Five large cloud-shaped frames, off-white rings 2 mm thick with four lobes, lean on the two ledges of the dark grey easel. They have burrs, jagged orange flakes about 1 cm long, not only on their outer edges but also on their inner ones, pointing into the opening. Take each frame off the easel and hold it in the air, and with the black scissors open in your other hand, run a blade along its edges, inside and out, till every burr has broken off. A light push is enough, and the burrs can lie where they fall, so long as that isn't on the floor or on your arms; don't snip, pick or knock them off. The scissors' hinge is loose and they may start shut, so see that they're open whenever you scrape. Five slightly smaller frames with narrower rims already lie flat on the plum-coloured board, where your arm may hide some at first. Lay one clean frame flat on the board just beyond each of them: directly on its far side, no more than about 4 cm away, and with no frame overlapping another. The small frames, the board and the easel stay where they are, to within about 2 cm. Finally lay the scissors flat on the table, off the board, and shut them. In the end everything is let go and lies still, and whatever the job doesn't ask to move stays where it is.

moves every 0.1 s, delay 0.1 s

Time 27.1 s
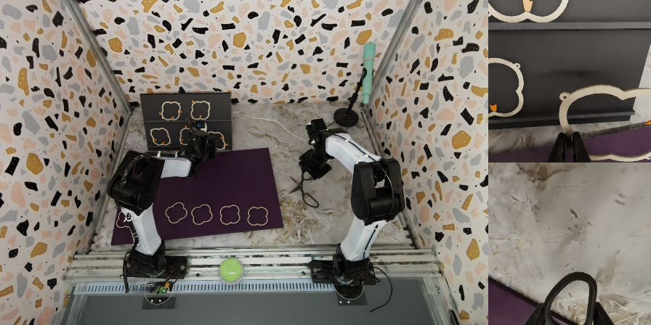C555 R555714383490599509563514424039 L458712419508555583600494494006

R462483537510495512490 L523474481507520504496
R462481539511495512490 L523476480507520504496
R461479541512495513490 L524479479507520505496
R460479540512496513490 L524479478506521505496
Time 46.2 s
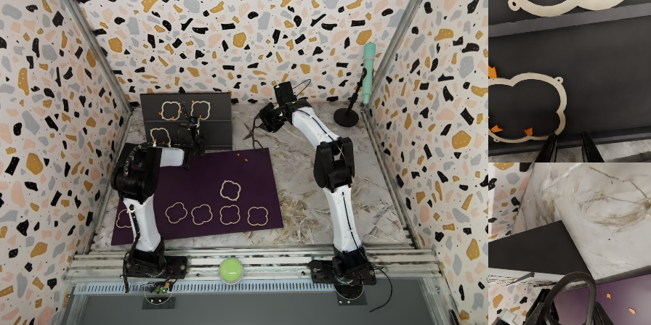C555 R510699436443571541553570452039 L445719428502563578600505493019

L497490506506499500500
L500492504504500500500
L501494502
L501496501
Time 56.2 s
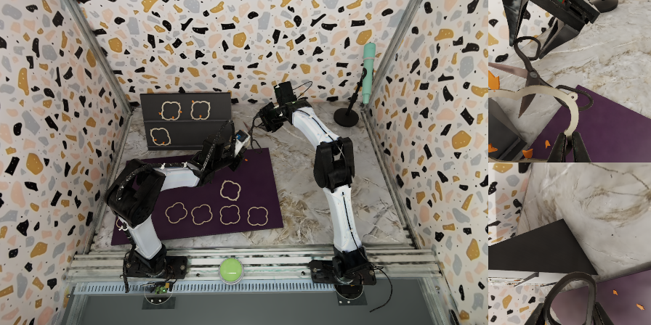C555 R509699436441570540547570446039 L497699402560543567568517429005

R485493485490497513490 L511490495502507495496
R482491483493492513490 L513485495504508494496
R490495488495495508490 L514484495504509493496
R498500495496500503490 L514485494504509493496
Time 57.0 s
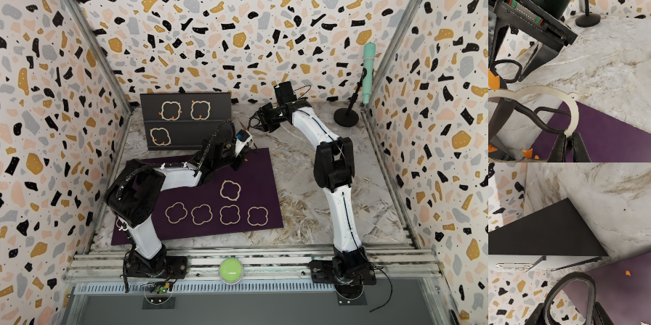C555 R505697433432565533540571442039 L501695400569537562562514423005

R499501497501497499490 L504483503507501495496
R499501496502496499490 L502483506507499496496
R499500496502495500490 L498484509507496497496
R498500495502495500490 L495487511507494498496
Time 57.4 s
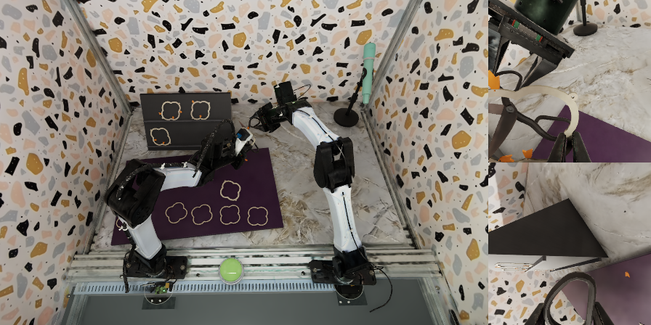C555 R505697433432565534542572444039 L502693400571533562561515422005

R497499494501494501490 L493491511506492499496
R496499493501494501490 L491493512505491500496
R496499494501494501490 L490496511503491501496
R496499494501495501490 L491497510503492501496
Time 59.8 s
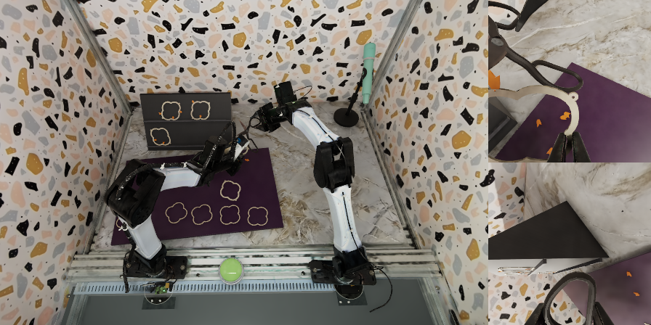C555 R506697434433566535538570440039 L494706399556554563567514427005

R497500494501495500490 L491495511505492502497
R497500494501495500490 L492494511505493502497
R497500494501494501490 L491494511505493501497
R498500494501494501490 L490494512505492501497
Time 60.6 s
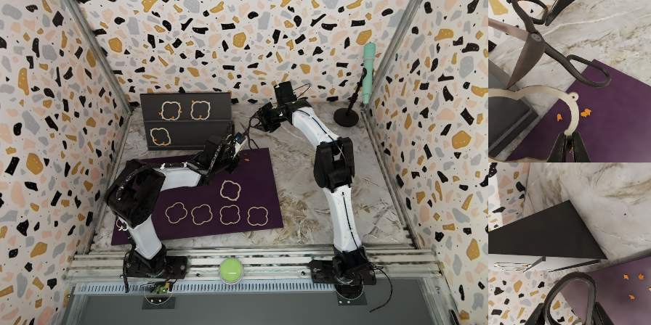C555 R506697434434566535543572445039 L489706403545554571574522437005

R517509509503508490490 L487514498496495506497
R515509507502507491490 L489513497496496505497
R513508506502506492490 L490512497496497505497
R510506503501504493490 L491511497496497504497
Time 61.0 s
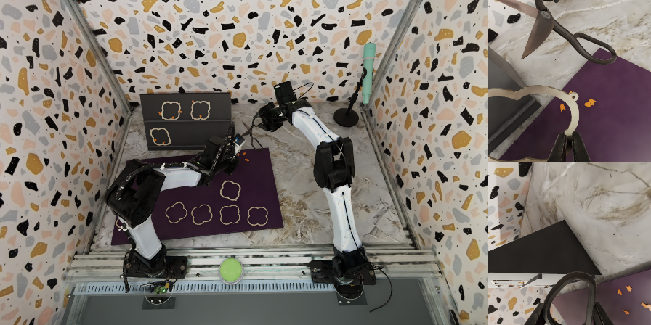C555 R510699437442570542545570444039 L487708402541558571575523438005

R506504500500502496490 L495507499498498502497
R502503497499500499490 L498502500500499501497
R499502495498499501490 L501499501501500499497
R498502495498499501490 L501498502
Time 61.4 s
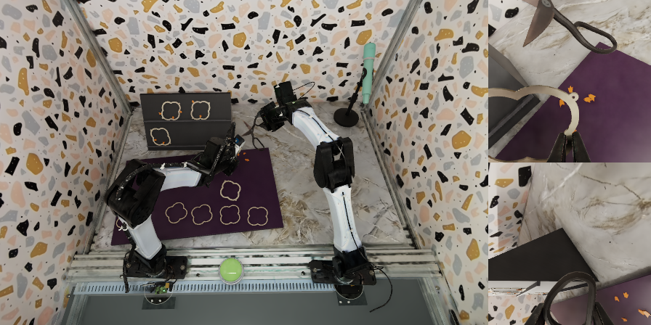C555 R511699438445571544546569444039 L487709401540560570575523438005

R498501495 L501498502
R498502495 L501498502
R499502495 L501498502
R499502495 L501499502
R499502495 L501499502
R499501496 L501498502
R500500497 L501499502
R500498498 L501499502
R500498498
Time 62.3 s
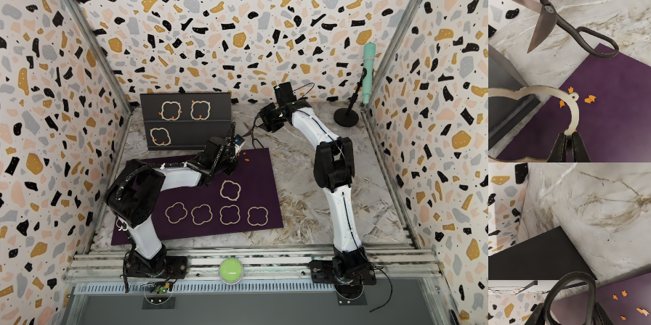C555 R511700437445572543546569444039 L487709402540559570575523438005

R500497499
R501497499
R501497499
R500497499 L500502499
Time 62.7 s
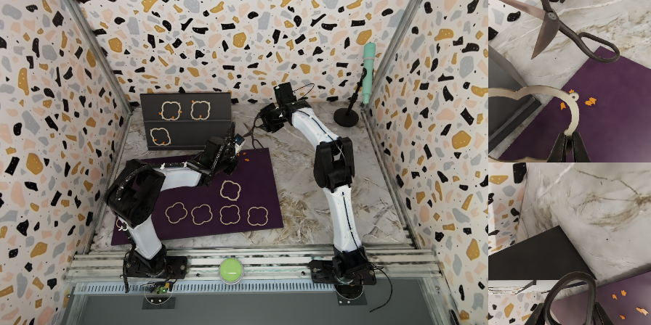C555 R511701437444572542545568443039 L487708402540558571575523438005

R500496500 L500502499
R500495500 L500502499
R500495500 L499502500
R500495500 L499502500
R500495500 L499502500
R501495500 L499502500
R500496500 L499502500
R500495500 L499502500
R500496501
R501497501
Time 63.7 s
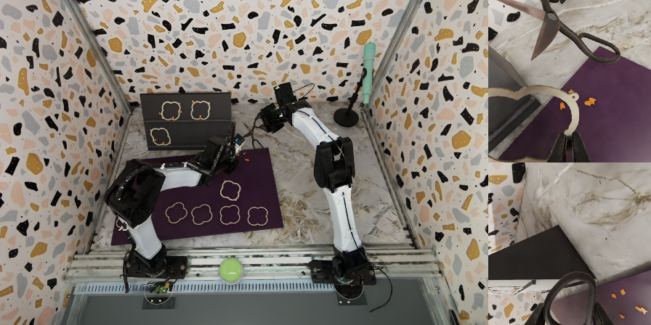C555 R511700436445572542545568443039 L487708402540558571575523438005

hold
hold
R498498500504494498490 L495495490495500502497
R497498499508489496490 L491489480490500504497
R497498500507489496490 L494489472485499507497
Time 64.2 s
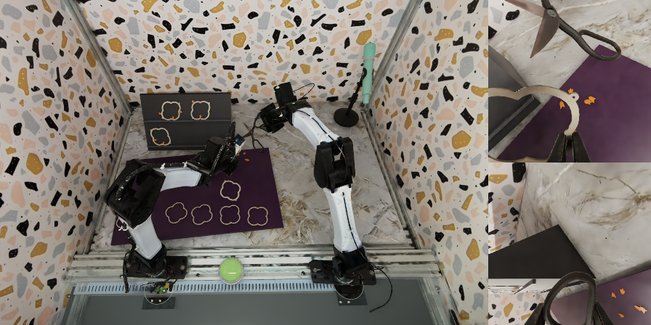C555 R511700436444572542547568444039 L487709401539560569575523438005

R498498500506492497490 L500488468482498508497
R498498501504495499490 L511500464479498509497
R498501500502497499490 L514516459476498511497
R499501501502497500490 L513526457474496513497
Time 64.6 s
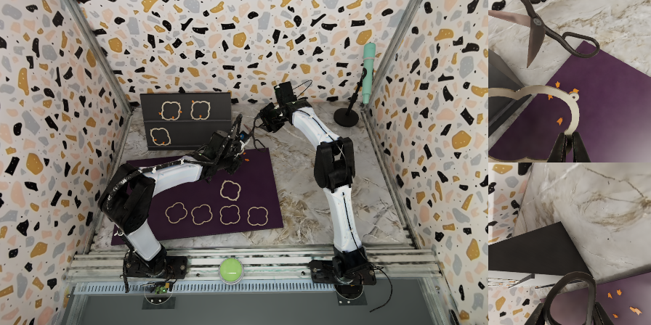C555 R510699436444572541552569450039 L490702396538568562573519434005

L511533459473495515497
L510534460472494516497
R499501501 L509531460473494516497
R499502501 L509527459474494516497
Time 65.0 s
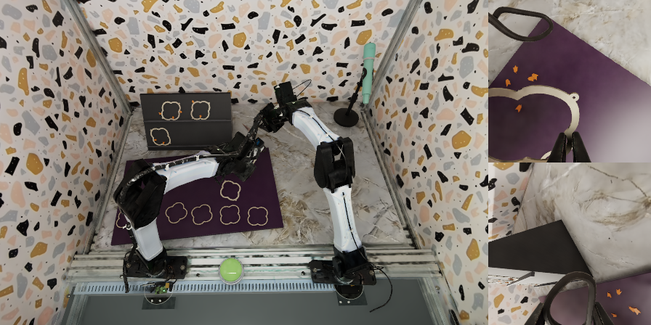C555 R510699436443571541553570452039 L499707386532583546571511431005

R499502501 L508526458474495516497
R499502501 L508526457474495516497
R500502500 L508526456473495516497
R500503500 L507526455473495516497
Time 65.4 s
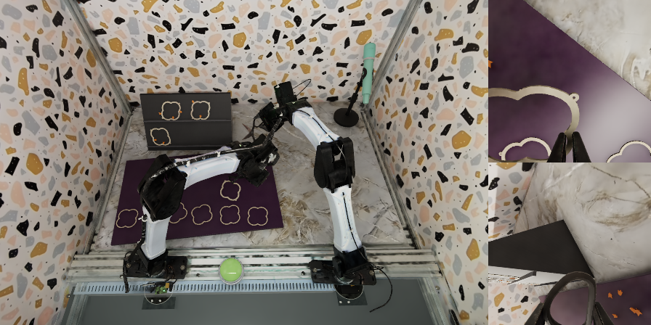C555 R510699436442571541553571453039 L508711378521593529572505431005

R501503499 L505525457474496516497
R500504499 L496521464479496514497
R500504499 L489522471484497512497
R500503499 L485523477487497510497
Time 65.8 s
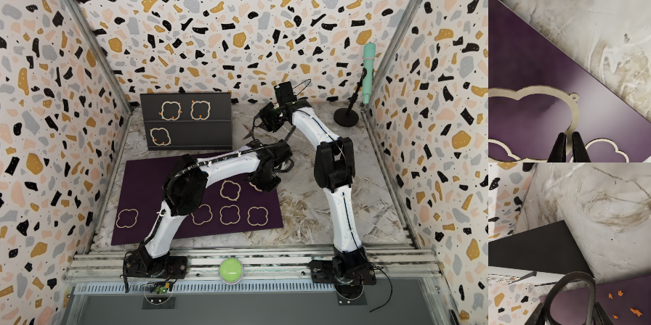C555 R510699436442570541553571453039 L516718368511599509573498431005

R501502500 L487523482489497508497
L488523485491498508497
L489521486492498507497
L490519487492499507497
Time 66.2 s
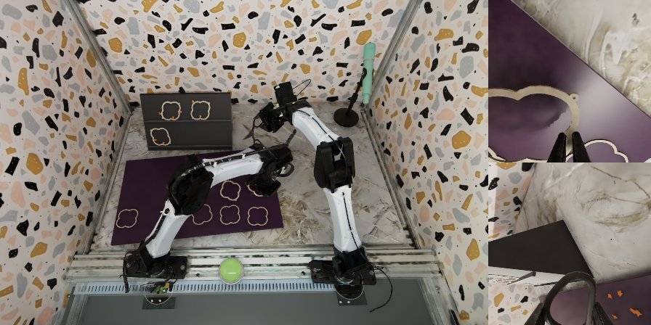C555 R510699436442571541553571453039 L515723366507600503574497433005

L490516488493499506497
L490517489494499506497
L490515490495499505497
L490516491495499505497
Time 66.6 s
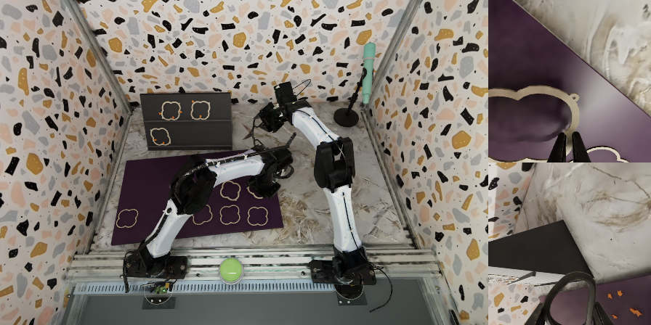C555 R510699436442571541553571453039 L515725365506600501574496433005

L489516490495499505497
L488516489495499506497
L487514488494499506497
L487513489494499506497
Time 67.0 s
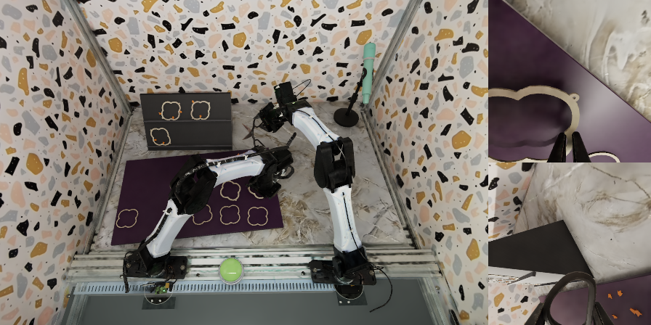C555 R510699436442571541553571453039 L516726366507600502574496433005

L487513489494499506497
L487513488495499506497
L488511489495499506497
L491507492496499505497
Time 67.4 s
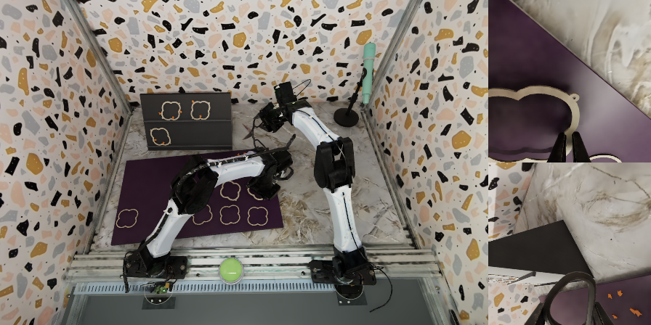C555 R510699436442571541553571453039 L515728365505600500574496433005

L495502496498499503497
L497499497
L497499497
L497499498
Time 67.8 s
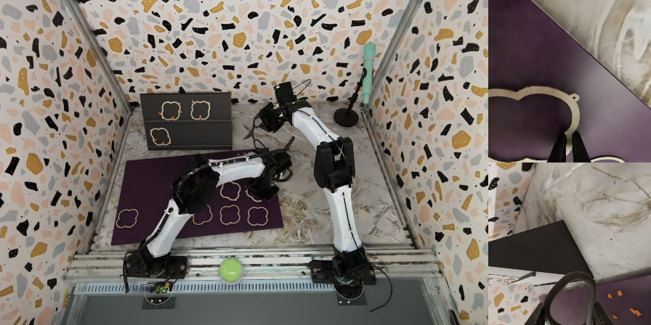C555 R510699436442571541553571453039 L513729364503600498575496434005

L499499498
hold
hold
hold
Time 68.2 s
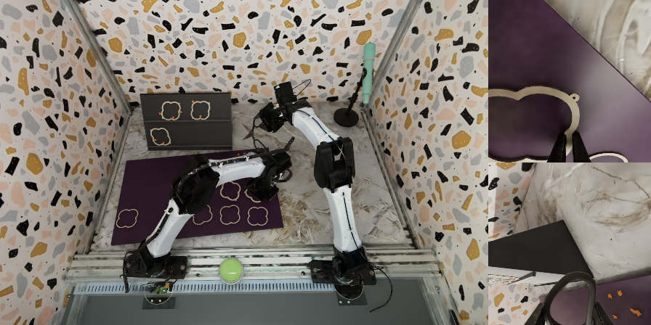C555 R510699436442571541553571453039 L513729363502600497575497434005

hold
L502500502
L502500502
L502500502
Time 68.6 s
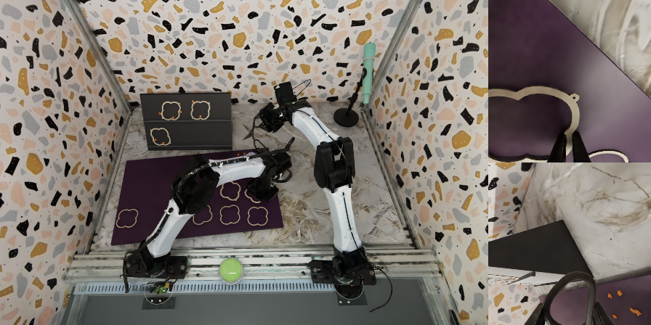C555 R510699436442571541553571453039 L512729363501600497575497434005

L502500502
L502500502
L502500502
L502500502
L502500502
L502500502501500499514
L502500502501500499512
L502500502500500499508
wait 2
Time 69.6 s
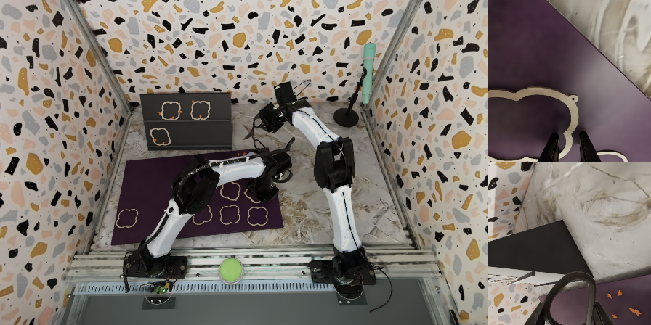C555 R510699436442571541553571453039 L513729363501600497575497434016

hold
L500481501
L500462500
L487461507503497498500
L470470512504493497500
L455479515505490497500
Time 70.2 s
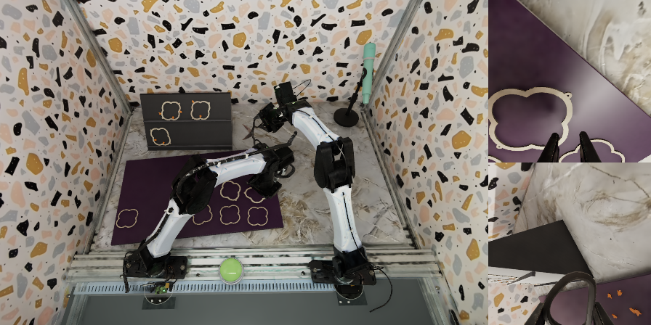C555 R510699436442571541553571453039 L514724364504600498575496434016

L466480517506491496500
L471479523509491494500
L473480524511491493500
L464481524511490493500
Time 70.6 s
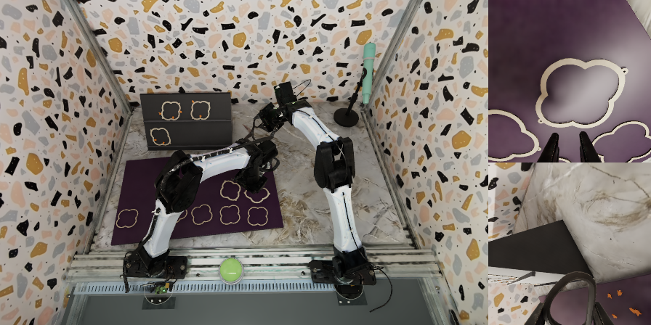C555 R510699436442571541553571453039 L502721368505600501581496442016

L472481522510491494500
L473479525511491493500
L472481525511491493500
L464482525511490493500
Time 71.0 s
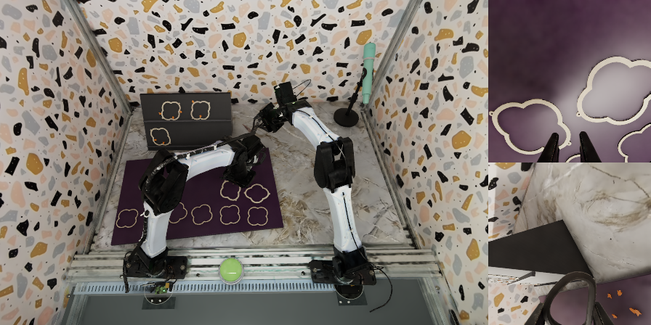C555 R510699436442571541553571453039 L493719374509599507586496450016

L471482521510492494500
L472481523511492494500
L472481523512492494500
L465482524512491494500
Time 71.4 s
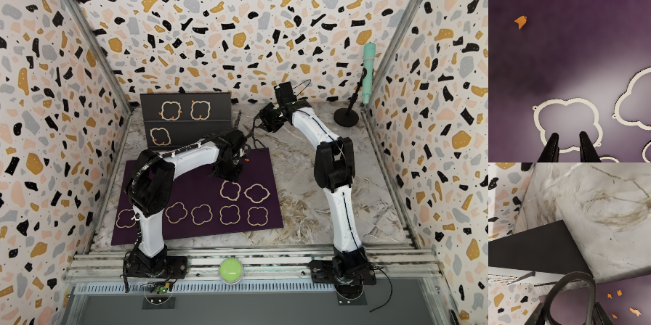C555 R510699436442571541553571453039 L483717380513598514591494459016

L471483520510493495500
L472481522511493495500
L471482522512493494500
L464482524512491494500
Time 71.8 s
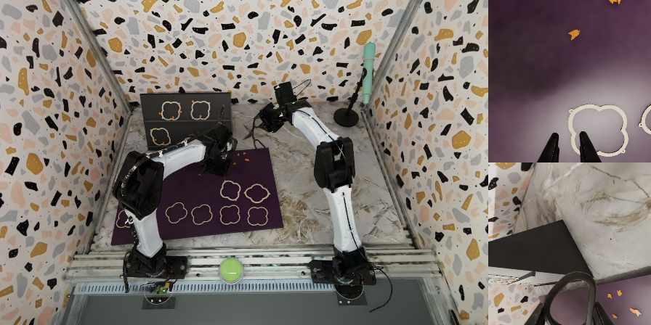C555 R510699436442571541553571453039 L474716386515596522594493468016

L471482519510493495500
L474481521511494494500
L473481521512494494500
L467482522512492493500
